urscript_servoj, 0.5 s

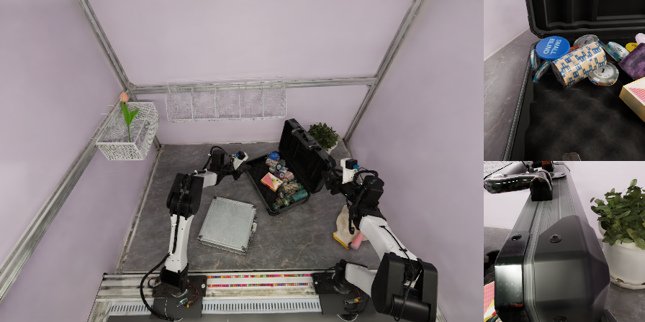R joints -15 67 31 21 -38 -1, 366 -304 212, 91 38 -19, 35 -92 -14, 50. L joints -16 135 87 19 50 25, 516 25 64, 32 -89 -32, -94 -33 -2, 0. Camera -109 40 890, 63 2 -78, -1 -100 -3
servoj([-0.2636, 1.1634, 0.5469, 0.3734, -0.6574, -0.0098]) # right
rq_move(117) # right
servoj([-0.2764, 2.3637, 1.5179, 0.3274, 0.8769, 0.4440]) # left
rq_move(255) # left

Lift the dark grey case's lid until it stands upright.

servoj([-0.3261, 1.2112, 0.5838, 0.3147, -0.7338, 0.0546]) # right
rq_move(132) # right
servoj([-0.2777, 2.3701, 1.5041, 0.3118, 0.8652, 0.4407]) # left
